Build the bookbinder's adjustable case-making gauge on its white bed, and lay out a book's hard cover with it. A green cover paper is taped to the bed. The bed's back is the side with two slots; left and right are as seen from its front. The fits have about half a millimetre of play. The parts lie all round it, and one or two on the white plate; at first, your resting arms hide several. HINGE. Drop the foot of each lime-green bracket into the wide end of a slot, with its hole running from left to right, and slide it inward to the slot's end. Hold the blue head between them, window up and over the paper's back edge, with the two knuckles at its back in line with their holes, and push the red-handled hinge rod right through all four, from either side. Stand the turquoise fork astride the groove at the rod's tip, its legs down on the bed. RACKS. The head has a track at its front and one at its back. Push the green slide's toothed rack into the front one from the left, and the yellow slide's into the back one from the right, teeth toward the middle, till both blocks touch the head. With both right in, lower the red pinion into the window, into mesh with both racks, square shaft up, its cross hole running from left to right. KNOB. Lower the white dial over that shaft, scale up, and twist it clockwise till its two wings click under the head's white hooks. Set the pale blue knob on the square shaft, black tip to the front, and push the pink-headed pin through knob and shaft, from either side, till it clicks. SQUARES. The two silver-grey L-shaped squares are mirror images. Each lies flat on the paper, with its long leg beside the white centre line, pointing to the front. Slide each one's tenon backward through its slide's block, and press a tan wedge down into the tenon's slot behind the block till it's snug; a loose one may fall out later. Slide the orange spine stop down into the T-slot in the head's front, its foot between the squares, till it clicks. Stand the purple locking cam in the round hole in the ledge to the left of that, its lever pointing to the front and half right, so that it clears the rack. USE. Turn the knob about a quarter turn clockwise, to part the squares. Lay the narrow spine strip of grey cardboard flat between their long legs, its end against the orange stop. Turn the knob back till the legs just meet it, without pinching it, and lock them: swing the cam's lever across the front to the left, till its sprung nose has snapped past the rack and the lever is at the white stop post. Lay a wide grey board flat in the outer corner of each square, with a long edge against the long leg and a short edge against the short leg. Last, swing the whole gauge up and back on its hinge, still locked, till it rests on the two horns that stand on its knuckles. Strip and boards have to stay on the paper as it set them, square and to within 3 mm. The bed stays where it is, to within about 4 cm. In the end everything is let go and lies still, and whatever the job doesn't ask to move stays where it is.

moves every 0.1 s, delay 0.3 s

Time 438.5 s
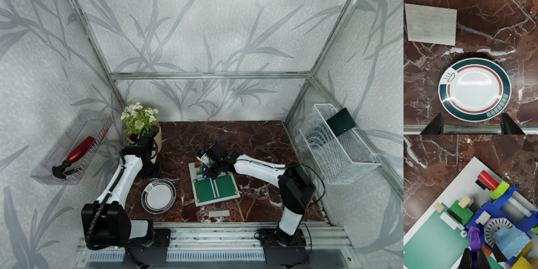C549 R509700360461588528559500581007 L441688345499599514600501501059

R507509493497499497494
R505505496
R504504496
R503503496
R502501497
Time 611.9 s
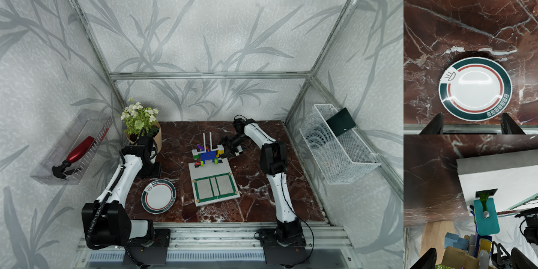C549 R527704390428565476521488403077 L440688345499599513600501503060

R498491502503500501500
R499493501
R499497500
hold
hold
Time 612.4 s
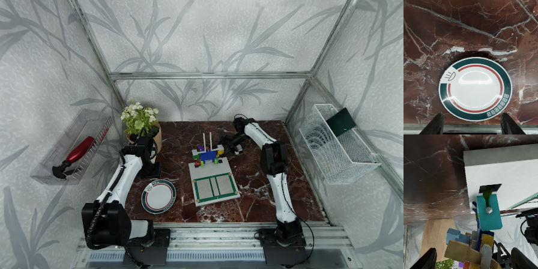C549 R527702391428566479521491403077 L440688345499599513600501503060

hold
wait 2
R500501500500500500495
R500501500500500500495
R500500500500500500494
R500500500500500500494
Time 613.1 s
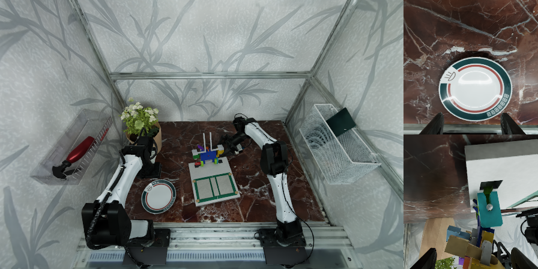C549 R527702391427566479521491403076 L440688345499599513600501503060

R500500500500500500494
R500500500500500500494
R500500500500500500494
R500500500500500500494
R500500500500500500494
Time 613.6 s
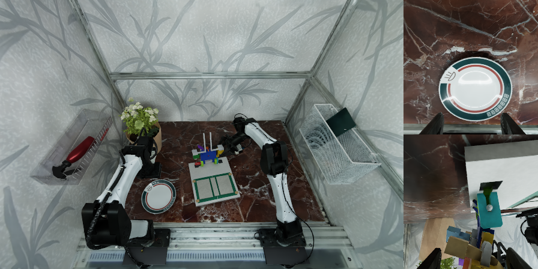C549 R527702391427566479521491403065 L440688345499599513600501503060

R500500500500500500494
R500500500500500500494
R500500500499500500494
R501500500499500500494
R501500500499500500494
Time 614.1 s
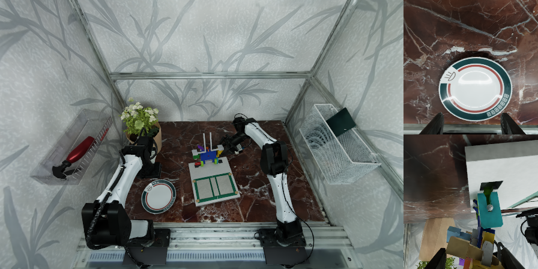C549 R526702391427565479521491403056 L440688345499599513600501503060

R501500500499500500495
R501500500499500500495
R501500500499501500507
hold
hold
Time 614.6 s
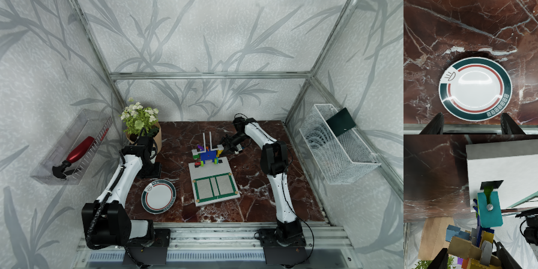C549 R526702391427565479521492403052 L440688345499599513600501503060

hold
R500500500499500500500
R500500500500500500500
R500500500500500500527
R500500500500500500527
R500500500501499500517
hold
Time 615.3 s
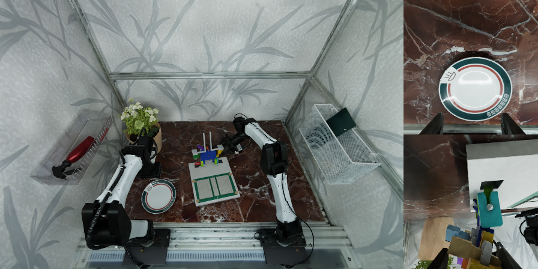C549 R526702390427565479521491403063 L440688345499599513600501503060

hold
hold
hold
hold
hold
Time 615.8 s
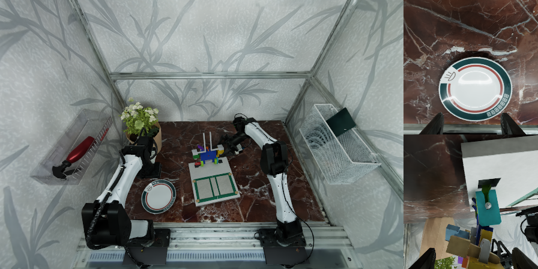C549 R526701390427565478520490403079 L440688345499599513600501503060

hold
hold
hold
R504499502500501500500
R508497502499502500500
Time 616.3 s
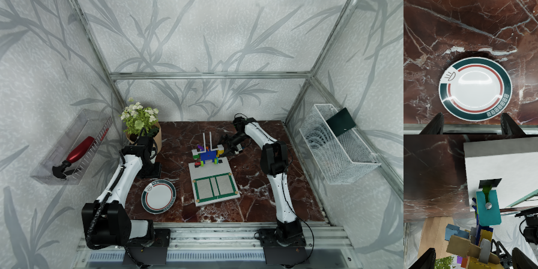C549 R526701390427565478522492403079 L440688345499599513600501503060

R512492503499503500500
R516488503498504499500
R523482505500505499500
R528476508502505499500
R540472505512500496500
R549468503523495492500
R556472488532485487500
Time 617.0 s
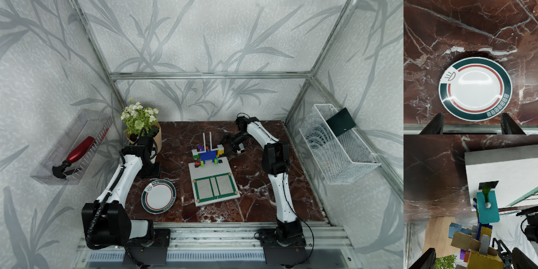C549 R531700392427565480518490402079 L440688345499599513600501503060

R558480476538478482500
R554492468537472479495
R550499466536469478495
R547503470533467477494
R546504470531466476494
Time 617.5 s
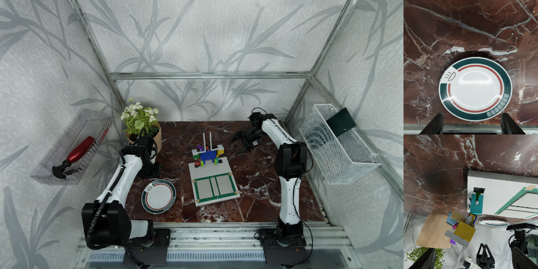C549 R550690386437577493533518407078 L440688345499599513600501503060

R546503472529465475494
R547502472527464475494
R548501472525462474494
R549501472523462473494
R550501469520461472495
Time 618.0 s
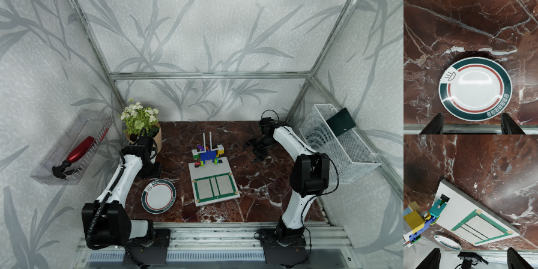C549 R565689371459591500572532439067 L440688345499599513600501503060

R551500466517462471500
R551500464513466472500
R551500462511470474500
R543501468507481480500
R534501474505490486500
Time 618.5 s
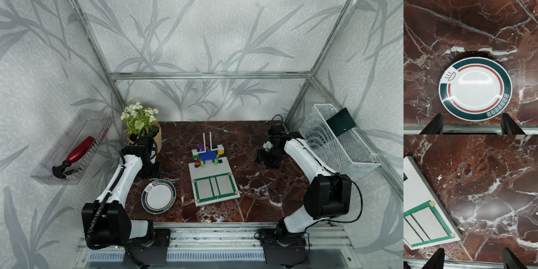C549 R580688356484598509597517485060 L440688345499599513600501503060

R521502486503496491500
R513504492501498494500
R509504497500499495500
R507504498500500496500
R507504498500501497500
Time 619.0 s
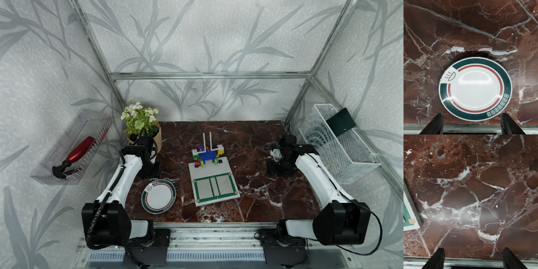C549 R590687347496599515600504502060 L440688345499599513600501503060

R506504498500501497500
R506503499
R504501501
R502499502
R501499502
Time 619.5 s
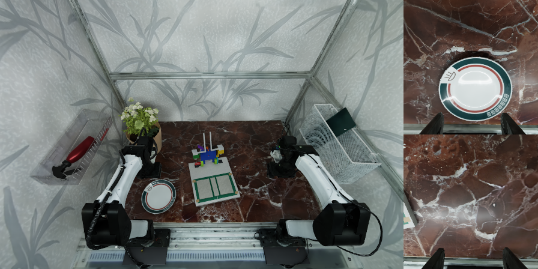C549 R591688346498599513600502502060 L440688345499599513600501503060

hold
hold
hold
hold
hold
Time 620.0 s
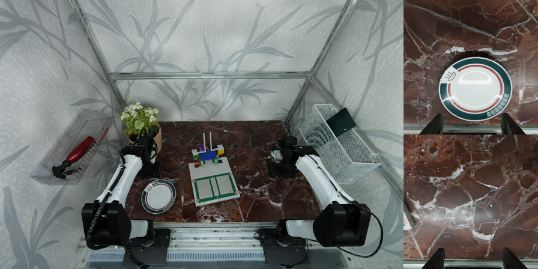C549 R592688347499599515600500502060 L440688345499599513600501503060

hold
hold
hold
hold
hold
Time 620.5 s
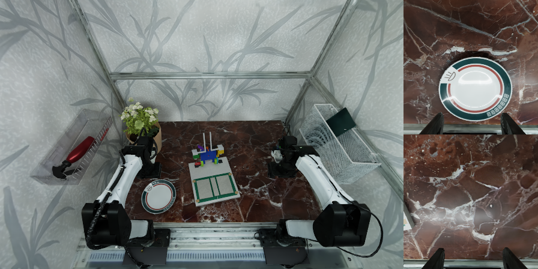C549 R592688347499599515600500502060 L440688345499599513600501503060

hold
hold
hold
hold
hold
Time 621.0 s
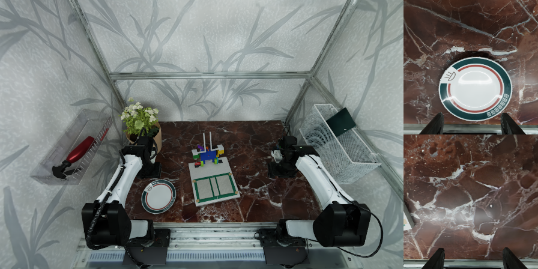C549 R592688347499599515600500502060 L440688345499599513600501503060

done
